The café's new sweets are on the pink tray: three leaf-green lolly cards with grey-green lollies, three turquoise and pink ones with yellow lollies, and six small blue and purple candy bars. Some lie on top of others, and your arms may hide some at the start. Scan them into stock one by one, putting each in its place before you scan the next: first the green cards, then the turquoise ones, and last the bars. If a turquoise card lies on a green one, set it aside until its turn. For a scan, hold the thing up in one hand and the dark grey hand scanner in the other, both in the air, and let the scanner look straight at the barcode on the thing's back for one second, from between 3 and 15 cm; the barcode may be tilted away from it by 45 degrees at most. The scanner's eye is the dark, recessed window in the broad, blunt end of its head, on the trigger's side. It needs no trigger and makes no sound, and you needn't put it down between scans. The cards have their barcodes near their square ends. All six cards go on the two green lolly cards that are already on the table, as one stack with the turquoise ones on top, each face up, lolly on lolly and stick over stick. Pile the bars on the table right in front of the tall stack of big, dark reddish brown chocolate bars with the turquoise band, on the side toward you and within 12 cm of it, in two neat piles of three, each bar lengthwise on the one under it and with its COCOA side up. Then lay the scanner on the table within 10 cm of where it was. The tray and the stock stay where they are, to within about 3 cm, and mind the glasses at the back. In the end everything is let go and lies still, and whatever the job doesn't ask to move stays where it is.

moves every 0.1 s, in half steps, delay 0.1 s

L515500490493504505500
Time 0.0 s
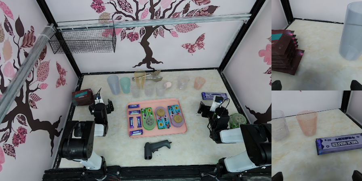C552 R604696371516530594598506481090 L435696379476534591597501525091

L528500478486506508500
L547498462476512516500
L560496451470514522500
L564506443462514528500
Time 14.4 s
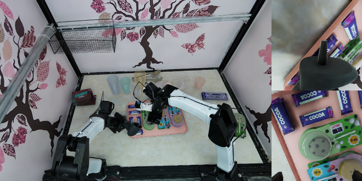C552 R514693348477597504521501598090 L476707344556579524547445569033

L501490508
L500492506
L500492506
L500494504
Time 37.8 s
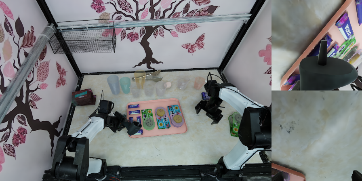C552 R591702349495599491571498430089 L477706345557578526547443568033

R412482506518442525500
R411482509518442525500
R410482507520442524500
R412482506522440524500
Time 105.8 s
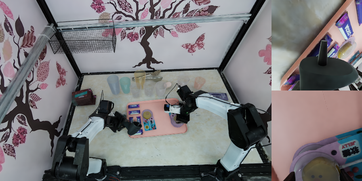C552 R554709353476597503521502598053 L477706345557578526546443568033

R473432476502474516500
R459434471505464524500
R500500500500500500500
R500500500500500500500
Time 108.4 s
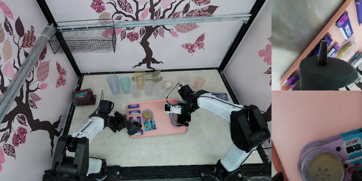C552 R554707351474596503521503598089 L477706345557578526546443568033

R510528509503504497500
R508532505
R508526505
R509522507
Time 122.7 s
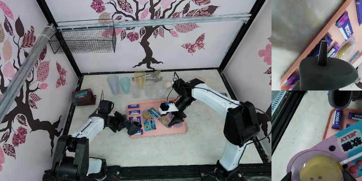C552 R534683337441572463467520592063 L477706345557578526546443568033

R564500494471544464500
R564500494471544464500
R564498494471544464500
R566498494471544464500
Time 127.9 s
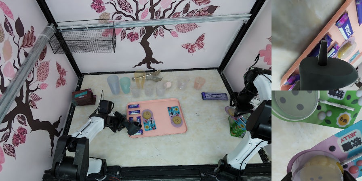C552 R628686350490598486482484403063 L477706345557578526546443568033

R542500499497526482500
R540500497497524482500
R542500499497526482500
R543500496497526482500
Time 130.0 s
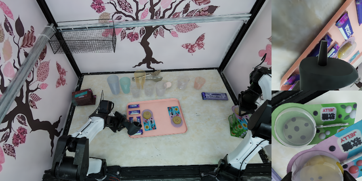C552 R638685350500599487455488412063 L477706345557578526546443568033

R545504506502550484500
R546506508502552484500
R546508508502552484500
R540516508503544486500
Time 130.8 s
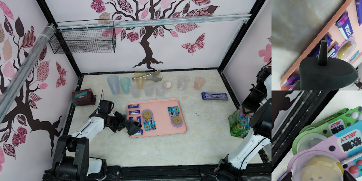C552 R648687352507599488423498436063 L477706345557578526546443568033

R505530496496506500500
R502532495
R502532495
R500532494
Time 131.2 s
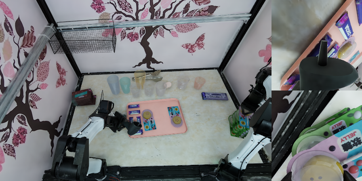C552 R649690352507599488422498438063 L477706345557578526546443568033

R500524496
R500520496
R500514496
R500514494
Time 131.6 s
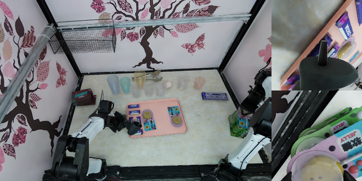C552 R649691352507599488422498438063 L477706345557578526546443568033

R499514492
R499514492
R500512494
R500508496
R499504498
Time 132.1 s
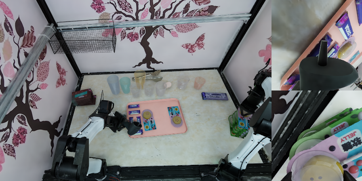C552 R649693352507599487422497438063 L477706345557578526546443568033

hold
hold
hold
R500500500500500500527
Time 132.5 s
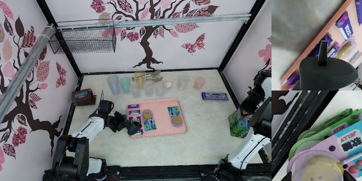C552 R649693352507599487422497438063 L477706345557578526546443568033

R500500500500500500527
R500500500500500500517
hold
hold
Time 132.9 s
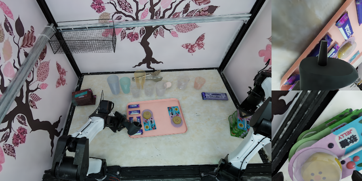C552 R649693352507599486422497438089 L477706345557578526546443568033

hold
R498484501
R498468501
R492456501501490502500
R486448501501484502500
R469462497500468504500
R457474495498456507500
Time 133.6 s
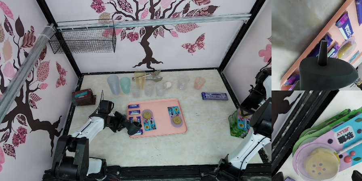C552 R649689352507599486424497435089 L477706345557578526546443568033

R445480498501446508500
R439482498504442509500
R441482502506440510500
R443482507508438510500
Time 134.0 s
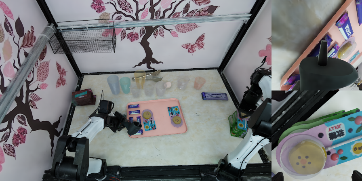C552 R642689350506599484442491419089 L477706345557578526546443568033

R444486511509438512500
R442488512509438512500
R442488512510438513500
R440488511511438513500
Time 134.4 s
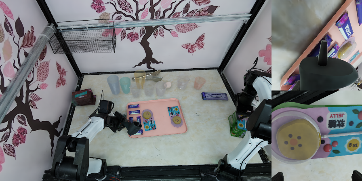C552 R634691350506599485468487406089 L477706345557578526546443568033

R440486511511438513500
R440486511511438513500
R441488514511438513500
R440490512511438513500
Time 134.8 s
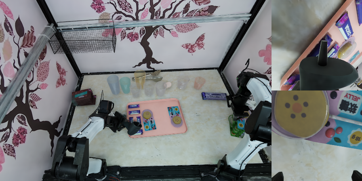C552 R627691350505599486496486401089 L477706345557578526546443568033

R440490511513438512500
R440490511513438512500
R439488513513438512500
R439488515513438512500
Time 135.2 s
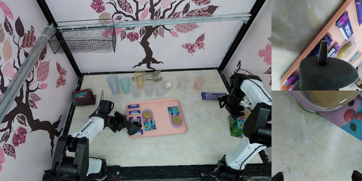C552 R619693350504599487525487404089 L477706345557578526546443568033

R439490513513438512500
R440490511514438514500
R440490511514440514500
R439490513514438514500
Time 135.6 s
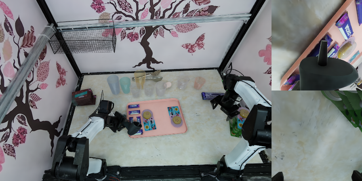C552 R612694350503599489552489415089 L477706345557578526546443568033

R438490511512438515500
R438490511512438515500
R438490511514438514500
R437490509513438512500
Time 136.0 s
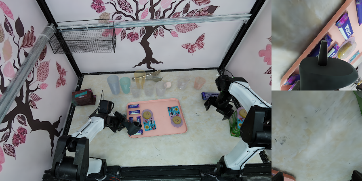C552 R604695351502600490574492433089 L477706345557578526546443568033

R435490510516438513500
R436490512516438513500
R438490511516438513500
R436490512516438513500
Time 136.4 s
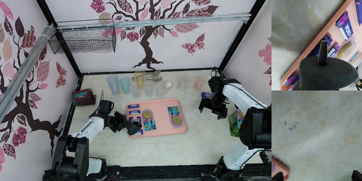C552 R597697351501600492590496457089 L477706345557578526546443568033

R436490512514438514500
R436490512514438514500
R436490512514438514500
R435492508514438514500
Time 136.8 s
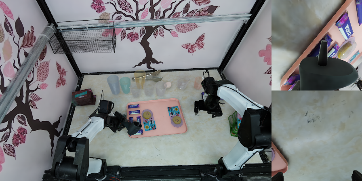C552 R589698351501600495599498484089 L477706345557578526546443568033

R435492508514438514500
R433492509514438514500
R433490511514438514500
R433490509514438514500
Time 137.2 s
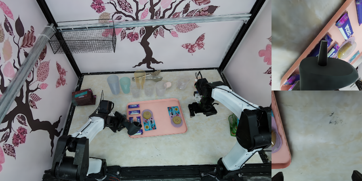C552 R582699351500600497599501512089 L477706345557578526546443568033

R433492509512438515500
R432494507512438515500
R432496507512438515500
R432498507511438513500
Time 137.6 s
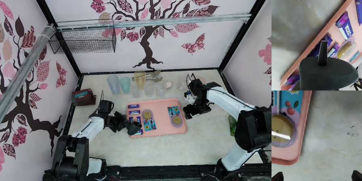C552 R574699352498600500592502540089 L477706345557578526546443568033

R431500505511436513500
R431502505511436513500
R431504505509436512500
R433506505509440512500
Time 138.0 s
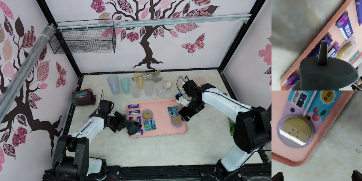C552 R567700352497600503577501564089 L477706345557578526546443568033

R445504507507454512500
R449498507507460512500
R454496507507464512500
R453496506505464513500
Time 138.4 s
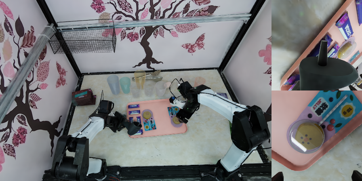C552 R562701352496600503563500578089 L477706345557578526546443568033

R453496506505466513500
R458494508505474513500
R458492508505476513500
R456490509505476513500
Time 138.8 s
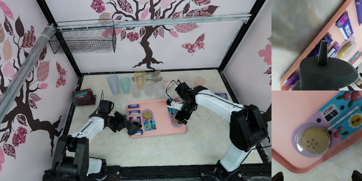C552 R560703352495600503554500584089 L477706345557578526546443568033

R454490507505472513500
R456488509505478513500
R461484511506484515500
R466484513506488515500
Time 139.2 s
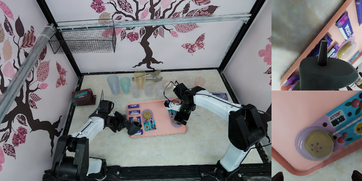C552 R558703351495600503547500588089 L477706345557578526546443568033

R468484512506490515500
R470484512505492513500
R469484510505494513500
R473486508504494511500
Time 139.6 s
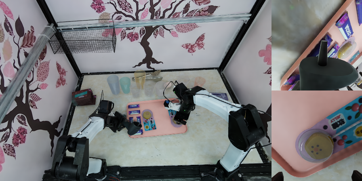C552 R557703352493600504545500589089 L477706345557578526546443568033

R481490505504496509500
R490494502
R496494501
R500496500
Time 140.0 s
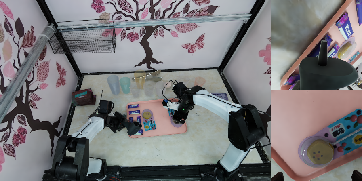C552 R554702353489599505543501590089 L477706345557578526546443568033

R502496499
R502496499
R502496499
R502496499
hold
R502496499
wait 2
